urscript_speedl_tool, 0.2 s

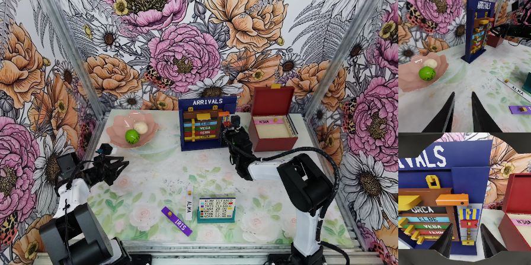R 142 707 643, -13 8 99, 99 0 13, 49. L -274 710 455, 62 35 71, 75 0 -66, 26. Camera 887, 1 76 65, 100 -2 0

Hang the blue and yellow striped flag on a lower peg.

speedl(in_tool([0.002, -0.010, -0.001, 0.00, 0.00, 0.00]), a=5) # right
rq_move(116) # right
speedl(in_tool([0.000, 0.000, 0.000, 0.00, 0.00, 0.00]), a=5) # left
rq_move(182) # left
